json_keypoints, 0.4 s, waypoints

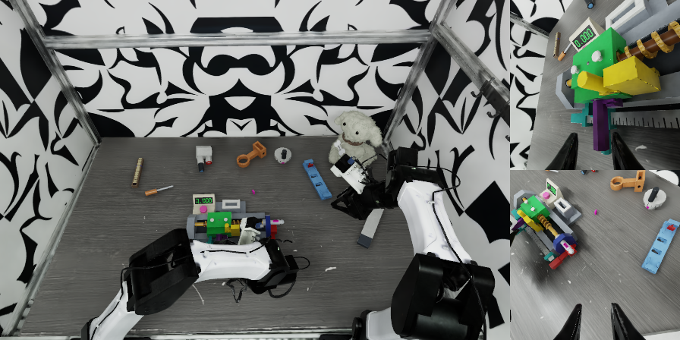R 314 -271 197, 38 56 -74, 74 -66 -13, 27. L 245 40 81, 68 54 -50, 1 -68 -73, 29. Camera -130 -47 861, 64 -1 -77, -1 -100 0
{"right": {"points": [268.6, -338.4, 285.6, 296.8, -255.5, 200.3, 331.4, -286.7, 194.4]}, "left": {"points": [164.0, -25.3, 140.8, 245.4, 23.1, 63.1, 244.7, 56.8, 99.0]}}

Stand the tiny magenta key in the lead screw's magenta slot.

{"right": {"points": [344.2, -293.7, 280.3, 361.4, -224.4, 180.9, 392.3, -259.0, 173.3]}, "left": {"points": [173.3, -8.9, 190.0, 246.0, 35.1, 101.7, 246.5, 72.5, 135.0]}}
